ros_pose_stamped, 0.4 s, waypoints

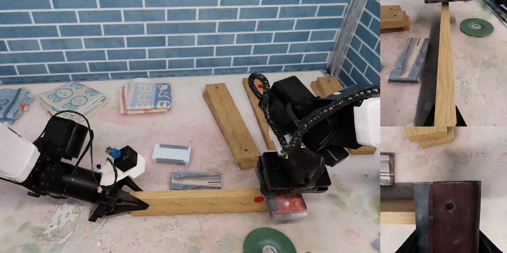R 243 -191 85, 29 2 -96, 6 -100 0, 62. L 247 71 39, 3 -88 -48, -100 -3 0, 18. Camera -124 1 561, 75 -4 -66, -3 -100 3
right_pose: {position: {x: 0.2434, y: -0.1906, z: 0.0853}, orientation: {x: -0.989, y: -0.029, z: -0.148, w: 0.004}}
right_gripper: {position: 0.0621}
left_pose: {position: {x: 0.2473, y: 0.0706, z: 0.0395}, orientation: {x: 0.618, y: -0.598, z: 0.365, w: 0.356}}
left_gripper: {position: 0.0181}

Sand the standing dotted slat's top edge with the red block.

right_pose: {position: {x: 0.2488, y: -0.1907, z: 0.0869}, orientation: {x: -0.985, y: -0.014, z: -0.174, w: 0.006}}
right_gripper: {position: 0.0218}
left_pose: {position: {x: 0.2472, y: 0.0706, z: 0.0395}, orientation: {x: 0.619, y: -0.598, z: 0.365, w: 0.356}}
left_gripper: {position: 0.0000}
